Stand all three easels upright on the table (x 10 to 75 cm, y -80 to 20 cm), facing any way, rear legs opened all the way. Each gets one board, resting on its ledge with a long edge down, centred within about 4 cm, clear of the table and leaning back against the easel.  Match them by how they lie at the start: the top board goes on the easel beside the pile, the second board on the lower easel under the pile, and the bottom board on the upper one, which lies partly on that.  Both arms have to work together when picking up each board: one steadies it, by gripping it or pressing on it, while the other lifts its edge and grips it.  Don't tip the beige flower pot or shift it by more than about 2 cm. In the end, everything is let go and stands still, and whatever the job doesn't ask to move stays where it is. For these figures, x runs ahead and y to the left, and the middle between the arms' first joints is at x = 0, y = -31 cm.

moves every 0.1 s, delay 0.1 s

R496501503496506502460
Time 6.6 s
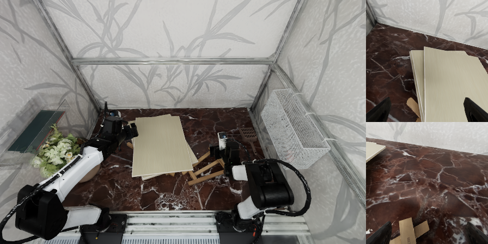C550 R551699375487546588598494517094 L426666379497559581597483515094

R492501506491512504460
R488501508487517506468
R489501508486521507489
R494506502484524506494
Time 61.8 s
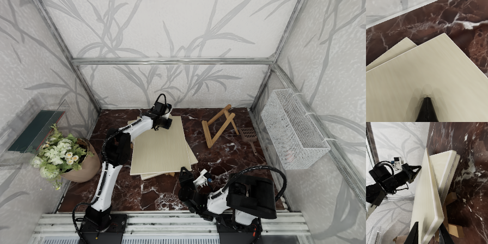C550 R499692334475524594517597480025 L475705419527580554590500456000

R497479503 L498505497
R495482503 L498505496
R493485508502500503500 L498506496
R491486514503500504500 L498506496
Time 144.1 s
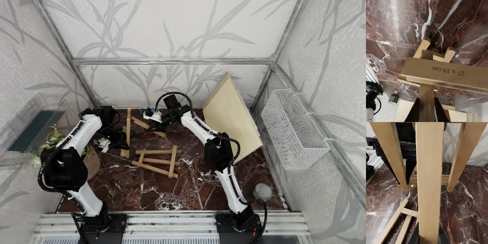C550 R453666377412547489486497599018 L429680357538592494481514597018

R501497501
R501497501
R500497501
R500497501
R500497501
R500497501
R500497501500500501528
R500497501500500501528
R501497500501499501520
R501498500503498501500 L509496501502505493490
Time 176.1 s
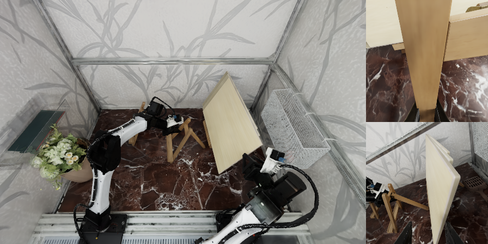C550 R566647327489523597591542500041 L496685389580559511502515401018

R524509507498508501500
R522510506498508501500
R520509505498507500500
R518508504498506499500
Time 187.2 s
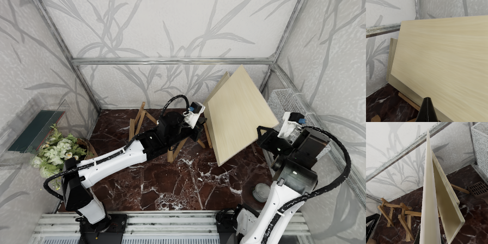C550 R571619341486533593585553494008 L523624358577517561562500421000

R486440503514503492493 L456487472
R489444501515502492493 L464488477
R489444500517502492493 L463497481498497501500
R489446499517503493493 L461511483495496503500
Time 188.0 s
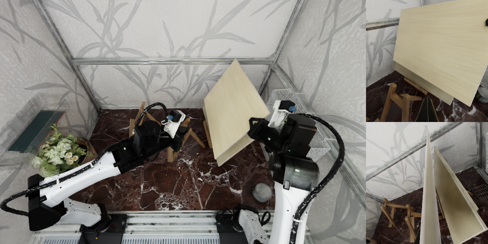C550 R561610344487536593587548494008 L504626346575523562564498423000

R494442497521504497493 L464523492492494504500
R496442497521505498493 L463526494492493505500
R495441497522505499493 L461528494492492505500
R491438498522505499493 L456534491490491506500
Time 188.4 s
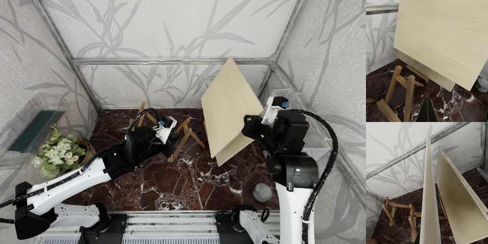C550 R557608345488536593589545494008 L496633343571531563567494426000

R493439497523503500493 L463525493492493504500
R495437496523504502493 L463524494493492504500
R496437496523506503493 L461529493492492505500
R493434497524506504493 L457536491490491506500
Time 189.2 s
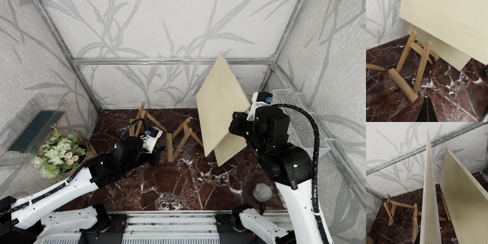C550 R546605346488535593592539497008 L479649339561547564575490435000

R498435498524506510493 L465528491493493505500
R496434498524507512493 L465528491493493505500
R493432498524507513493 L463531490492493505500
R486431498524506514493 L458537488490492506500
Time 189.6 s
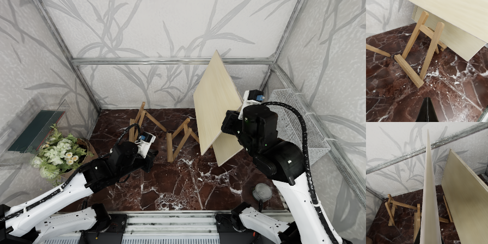C550 R539603347488534593593536499008 L470656337555554564579489440000

R492433499523506515493 L466530489492494505500
R490436499522506516493 L468529488492494505500
R485439499520506517493 L467531486492494505500
R476439499519504517493 L460536485491493505500
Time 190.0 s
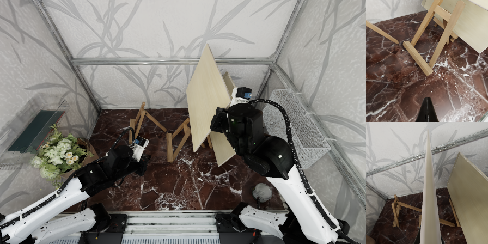C550 R529600347486529595594534503008 L460665336548561564584489448000

R482441499518503518493 L466530486492495504500
R483445500517504518493 L466529486493495504500
R483447499516505518493 L466530485493495505500
R477446500515505518493 L461535483492494506500
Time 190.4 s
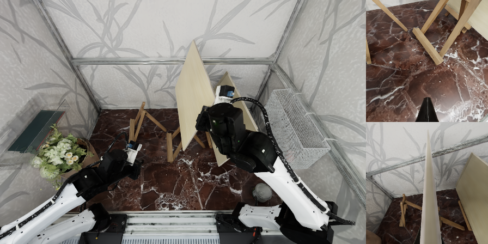C550 R518599348482527594594534508008 L452671334542565563588488453000

R484447500514504519493 L468529485493496505500
R483450501513504519493 L467528484494497505500
R483452500513505518493 L464529483494497506500
R476452500512505518493 L459533481494496507500
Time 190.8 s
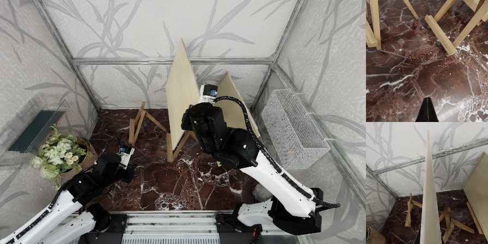C550 R506598349479526594593534511008 L442678332536569563591489461000

R484452500512505519493 L469527483495498506500
R484455501511505519493 L473526482495500506500
R483457502510505518493 L472526482495500506500
R477456502510505518493 L466528481496498506500
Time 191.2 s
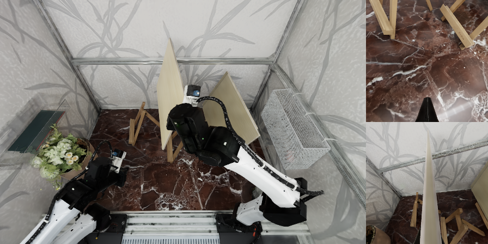C550 R494599350477525594593533514008 L432682330529571564594491467000

R471458503510504519493 L468527480497498506500
R469462502509503518493 L473526479497500505500
R470463502509503518493 L477525479497501505500
R472463503509504519493 L479523480497501505500
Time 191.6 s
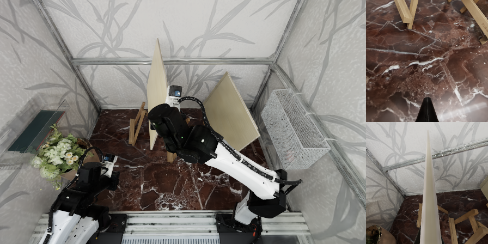C550 R480600351475525593593534516008 L420688327520572566597496476000

R472463503508504520493 L483523480497502505500
R473464504508503520493 L486522481498502504500
R470472503507501519493 L493518484498503503500
R469477503506501518493 L501514487498505501500
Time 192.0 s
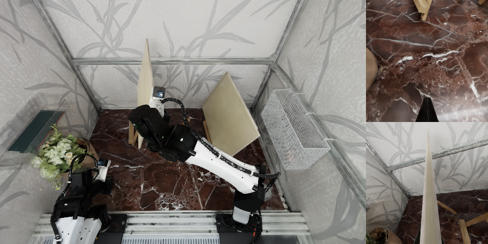C550 R466604354473524593592536517008 L411692324510573567599501483000

R473474502506501519493 L506511491498506500500
R474473503506500520493 L506510492498505499500
R474474503506499521493 L505510493498504499500
R481469502507500521493 L504510493498503499500
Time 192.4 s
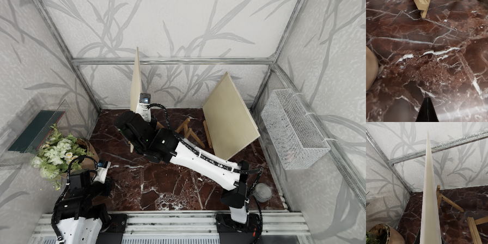C550 R456611355472526592592535518008 L412692323513574566598502479000

R481474503507500521493 L503508494
R481481503506499520493 L502505496
R486478503506500519493 L501502498
R488488504505500517493
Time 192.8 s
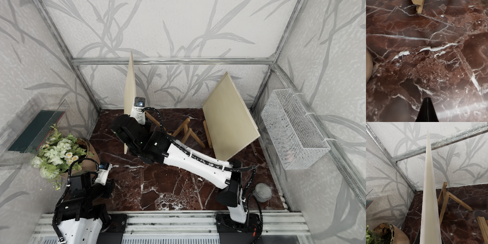C550 R449618357468526591590539521008 L413695321515575565597501476000

R489494505505500516493
R494499506504500515493
R498496506504500515493
R502476505506501518493
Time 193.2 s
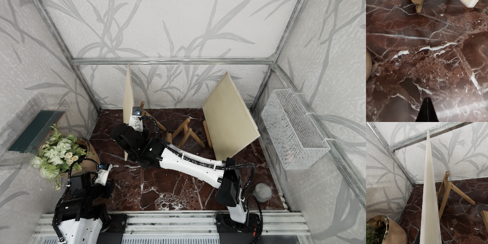C550 R445631357466531589591536522008 L413695321515575565597501476000

R504466505507502519493
R507458507508503521493
R508456507509504521493
R510456506508504520493
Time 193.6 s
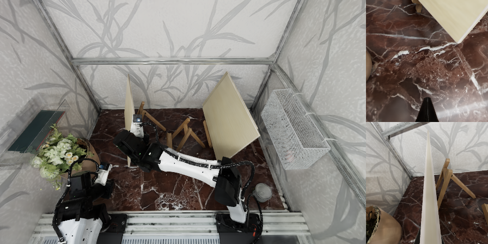C550 R444642358465535587591534523008 L413695321515575565597501476000

R511451505508504519493
R511446504509504519493
R512445504509505518493
R513445505509505517493
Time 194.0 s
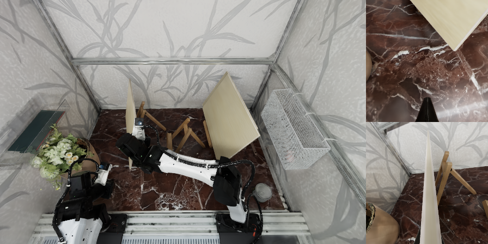C550 R444648358465536586591534523008 L413695321515575565597501476000

R513446505509505516493
R513449506509505515493
R513450506508505515493
R512448506509505515493
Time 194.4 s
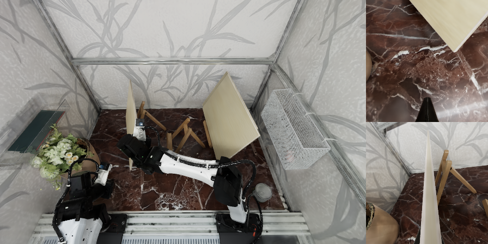C550 R445649358465536586591534523008 L413695321515575565597501476000

R512446506509505515493
R512444506509505515493
R511442506509505516493
R511442505509505515493
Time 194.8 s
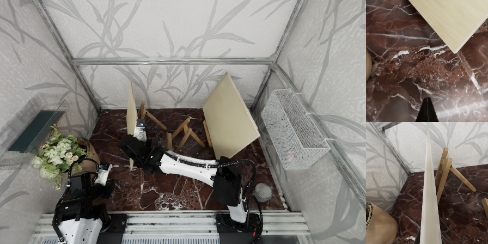C550 R445650358465537586591534523008 L413695321515575565597501476000

R511443505509505515493
R510445505509505515493
R507452504508505514493
R502464504507504512493
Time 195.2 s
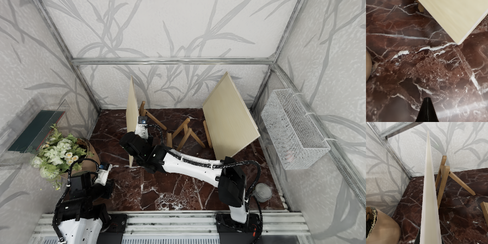C550 R448641358465531589590539522008 L413695321515575565597501476000

R498479503504502508493
R495492501502500504493
R495501499
R495504499
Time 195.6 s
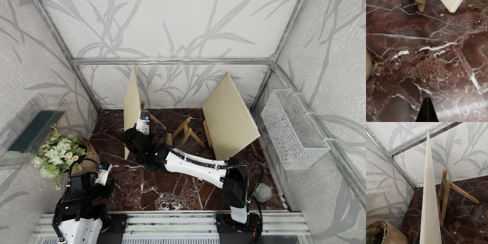C550 R449634360466524591587544521008 L413695321515575565597501476000

R496505500
R496506500
R496505499
R496505499
R496505500
R497505500
R497506500
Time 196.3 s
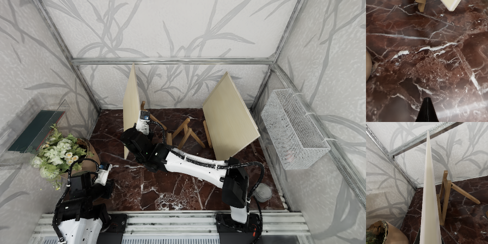C550 R449634359465524591587545521008 L413695321515575565597501476000

R497506500
R498506500
R499505501
R499505500
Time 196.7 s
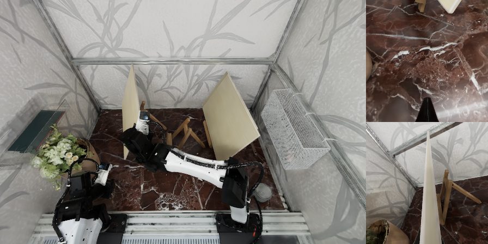C550 R448634359465524590587545522008 L413695321515575565597501477000

R500503500
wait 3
R504504504501499500493
R507506507502499501493
R510513509502499500493
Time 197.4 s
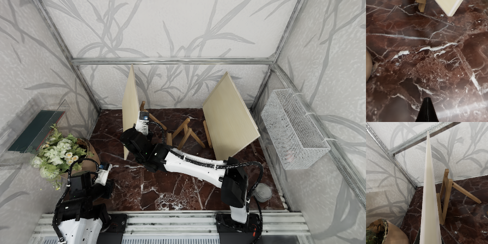C550 R448635360465524590587544522008 L413695321515575565597501477000

R515516510
R520514509502501500493
R523508508503502501493
R519498503503502504493
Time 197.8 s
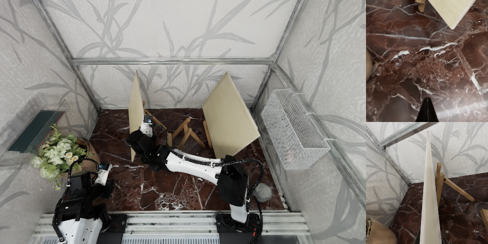C550 R451646364467527590590539521008 L413695321515575565597501477000

R515494499503501504493
R511492496503501505493
R511495496503501505493
R509497496503501504493
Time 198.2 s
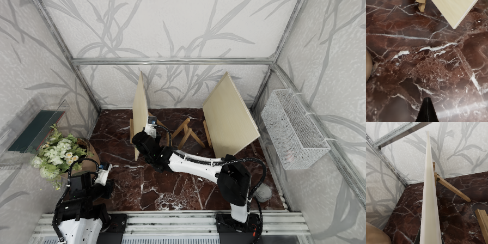C550 R455650366469527591590540519008 L413695321515575565597501477000

R508500496503501503493
R505502495502501503493
R504503495502501502493
R503503495
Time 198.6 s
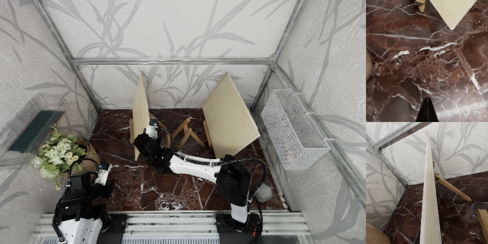C550 R455651366468525592589541520008 L413695321515575565597501477000

R502505495
R501507494500501500493
R501510494
R500512494
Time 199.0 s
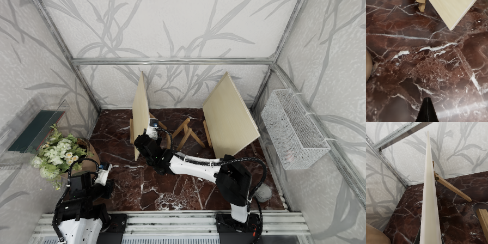C550 R455652366468524592589541520008 L413695321515575565597501477000

R500513494500500499493
R500513495
R500512495
R500511495
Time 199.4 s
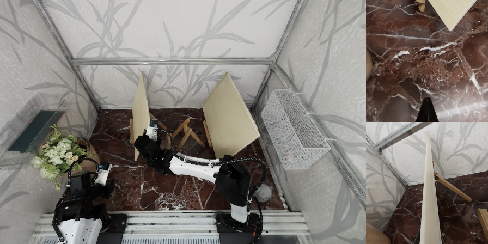C550 R455652365469524592589542520008 L413695321515575565597501477000

R500511495
R500511495
R500510495
R499509496
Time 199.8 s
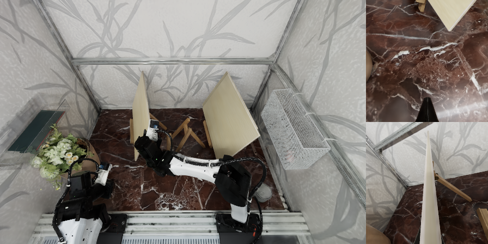C550 R455653365469523592588542520008 L413695321515575565597501477000

R499509497498500497493
R499508498498499497493
R500508498498499497493
R500508499498499497493
R500508499498499497493
R500508499498499497493
R500508499498499497493
R500507499498499497493
R499507499498499497493
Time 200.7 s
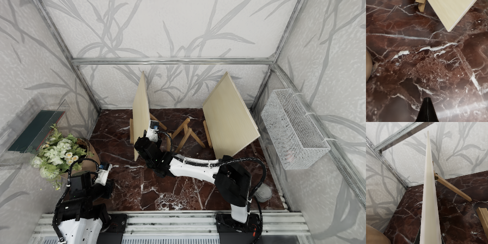C550 R455653364469522593588543519008 L413695321515575565597501477000

R499507499498499497493
R499507499499499497493
R499506499499499497493
R499506499499499497493
R500506499499499497493
R500506499499499497493
R500506499499499497493
R500506499499499497493
R500506499499499497493
R500505499499499497493
R499504499
R499504499
R499504499
R499504499
R499504499
R499504499
R499504499
R500504499
R500504499
R499504499
R500504499499500498525
R500504499499500498525
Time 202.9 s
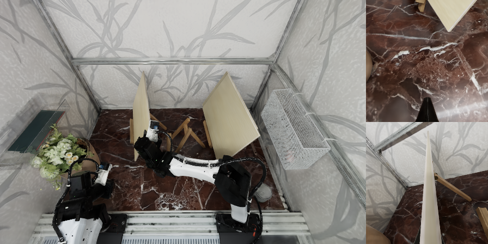C550 R455653364469523592589542519010 L413695321515575565597501477000

R500501500500501501519
R503485506503504508500
R505478508505505511500
R504478508505505511500
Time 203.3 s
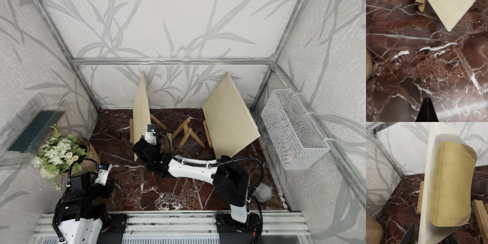C550 R454660362468531589592533522032 L413695321515575565597501477000

R506480508504505511500
R507482507504504509500
R511485497503505507500
R515485488502505505500
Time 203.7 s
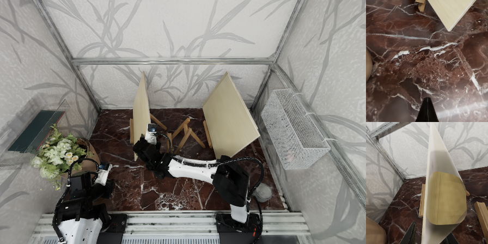C550 R454659363468528591591536521032 L413695321515575565597501477000

R517480481502505505500
R516475476502504506500
R515476473502503505500 L510494504500502498500
R516480474502503504500 L520489507500504495500
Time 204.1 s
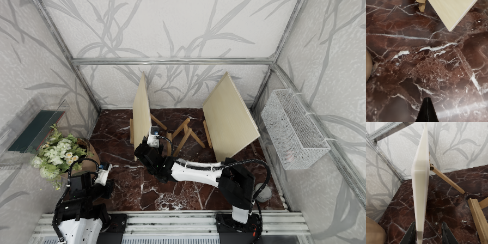C550 R458657358470527592591537518032 L413695321515575565597501477000

R513482474501501503500 L530481511501505493500
R510481474501500504500 L532473514502503492500
R507483481501500504500 L521474515503498494500
R518484489501500504508 L519471516505497493500
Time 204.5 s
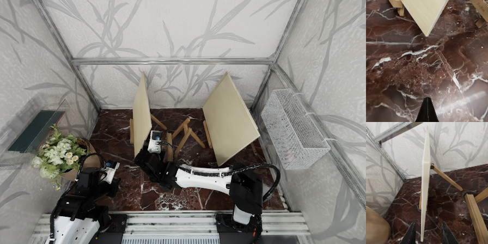C550 R460654349469526591590538520032 L424692322527575560593494465000

R529487496500500503508 L520470517505496493500
R536486499499500503505 L525467517506499492500
R537482500499499504500 L531463518507501492500
R538483502499499504500 L530462520508500492500
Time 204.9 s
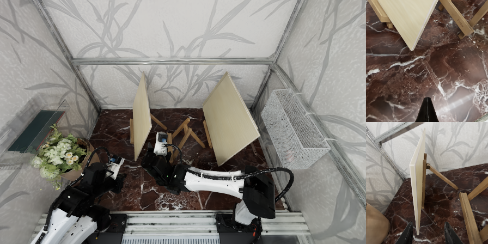C550 R468652347469527591590538520039 L432685325534572560592489462000

R539488500498498503500 L531460521508501493500
R527491499498497502500 L522467517507500494500
R528492498499497501500 L522467518508500494500
R532493498499496501500 L525466517509501494500
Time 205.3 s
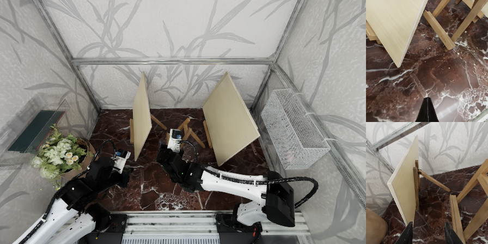C550 R480649348469527591589541518039 L441677328540568562589485458000

R540494498498496500500 L532461518510504495500
R531491499499497501500 L525466516508502495500
R529490498499496501500 L524465517509502495500
R531495497499496500500 L526464516509502495500
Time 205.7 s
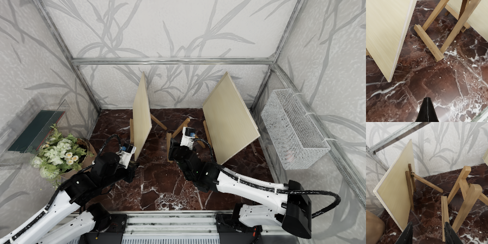C550 R493646348468528591589543518039 L449670332546562563587484453000

R538498496498496499500 L533460517510504495500
R530495497499496500500 L526466515509503495500
R528495495500496500500 L526466515510503495500
R530499494499495499500 L528466515510503496500
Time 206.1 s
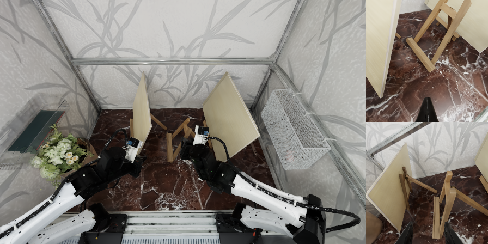C550 R504645348468529590588543517039 L457664335550559563584484448000

R537500493499495499500 L535457515511504495500
R528497494500496500500 L527463514510503495500
R525496492500495500500 L526464514510503495500
R524500491499495499500 L527465514510503496500
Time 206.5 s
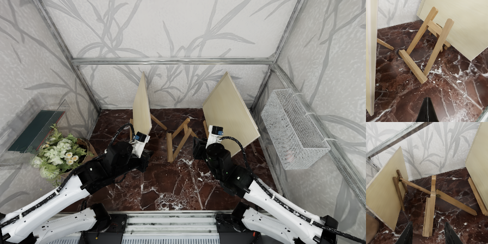C550 R516644347468529590588544517039 L466656338555553564581485444000

R533501491499496499500 L535460515511505496500
R525499492500496499500 L528466512510504497500
R520500490500495499500 L528466512511504496500
R519501489500494499500 L529465512511504496500
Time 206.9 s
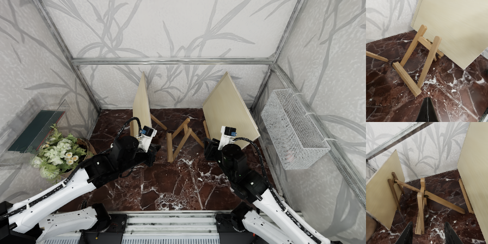C550 R527643345469529591588545516039 L475649341559548565578486439000

R525503488500495499500 L536461514512505496500
R518501490500496499500 L529466511510504497500
R512499488501494500500 L529465511511504496500
R510498488501494500500 L530465511511504496500
